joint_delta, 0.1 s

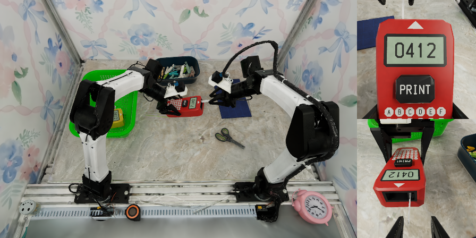R joints 10 92 70 -44 -47 -59, 332 -125 183, 15 77 -62, 98 -19 0, 31. L joints -24 114 85 -43 50 67, 332 9 130, -15 -78 -61, -98 18 2, 71. Camera -182 29 842, 53 -2 -84, -1 -100 1

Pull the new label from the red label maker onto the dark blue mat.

R503490484511489496499 L500500501500500500489
